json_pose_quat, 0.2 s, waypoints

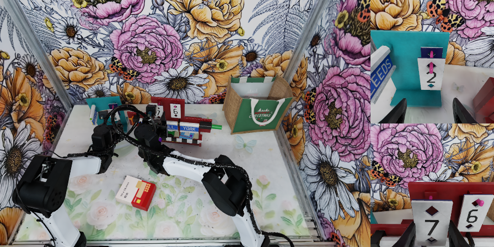R 445 40 261, 99 -13 0, -13 -99 -1, 40. L 494 257 149, 97 12 -22, 12 -99 2, 60. Camera -135 -58 885, 65 -1 -76, -1 -100 1
{"right": {"position": [0.445, 0.040, 0.261], "rotation": [0.042, 0.707, -0.051, 0.704], "gripper": 0.040}, "left": {"position": [0.494, 0.257, 0.149], "rotation": [0.029, -0.778, -0.056, -0.624], "gripper": 0.060}}

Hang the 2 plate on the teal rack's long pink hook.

{"right": {"position": [0.446, 0.042, 0.256], "rotation": [0.047, 0.709, -0.046, 0.702], "gripper": 0.029}, "left": {"position": [0.495, 0.257, 0.149], "rotation": [0.030, -0.779, -0.053, -0.625]}}
